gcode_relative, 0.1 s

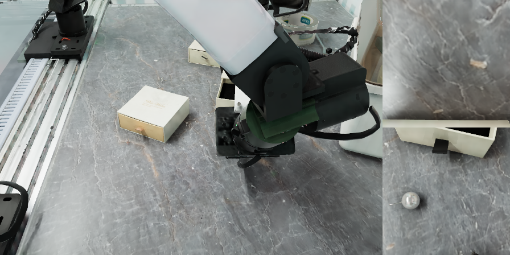R 349 -121 29, 3 65 -76, 100 -3 0, 25. L 389 100 23, -2 1 -100, 96 -28 -2, 79. Camera 247 -517 388, 4 77 -64, 100 -6 -1

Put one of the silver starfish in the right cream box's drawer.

T1 G91 G1 X0.0 Y0.0 Z0.0 A0.0 B0.0 C0.0 S26.0
T2 G91 G1 X0.0 Y0.0 Z0.0 A0.0 B0.0 C0.0 S76.7
